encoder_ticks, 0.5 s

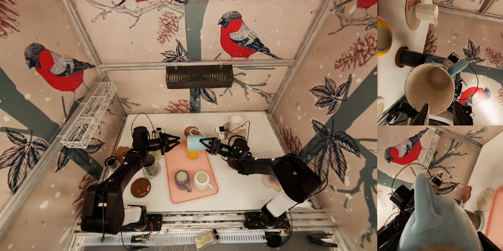R joints 30 93 35 63 -40 70, 314 -3 219, 36 93 5, 35 -8 -93, 77. L joints -5 75 43 10 66 -80, 314 118 242, 29 -94 -17, 23 -11 97, 26. Camera -124 59 873, 65 0 -76, -2 -100 -2
2388,3109,2445,2762,1597,2850,77,1991,2903,2541,2165,2803,1134,26

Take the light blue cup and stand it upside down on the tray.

2576,3093,2626,2204,1938,2548,35,2067,2763,2604,1765,2587,1671,28
